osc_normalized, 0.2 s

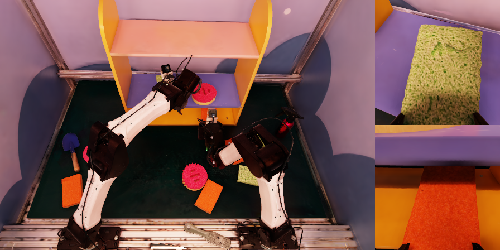R 470 -123 53, 95 3 -31, 4 -100 0, 57. L 499 56 199, 73 26 -64, 33 -94 -1, 61. Camera -104 -4 857, 57 -2 -82, 0 -100 3

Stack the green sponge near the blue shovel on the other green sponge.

[0.048, -0.003, -0.016, 0.007, -0.026, -0.005, 0.12, 0.038, 0.019, -0.038, -0.003, -0.007, 0.010, 0.10]
